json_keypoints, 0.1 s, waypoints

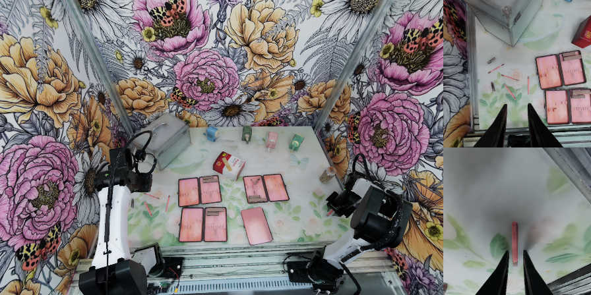R 242 -448 13, -1 1 -100, -78 -63 0, 21. L 250 361 205, 47 1 -88, 0 -100 -1, 30. Camera -130 66 885, 64 0 -76, 3 -100 2
{"right": {"points": [242.4, -448.5, 133.0, 257.8, -434.8, 13.0, 225.9, -460.7, 13.0]}, "left": {"points": [193.7, 360.3, 311.1, 250.0, 336.0, 204.9, 250.1, 386.4, 205.4]}}

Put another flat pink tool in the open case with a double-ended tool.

{"right": {"points": [243.4, -447.7, 127.3, 254.9, -439.0, 7.3, 232.4, -457.3, 7.3]}, "left": {"points": [193.1, 360.0, 310.4, 249.5, 336.2, 204.3, 249.6, 385.7, 204.8]}}
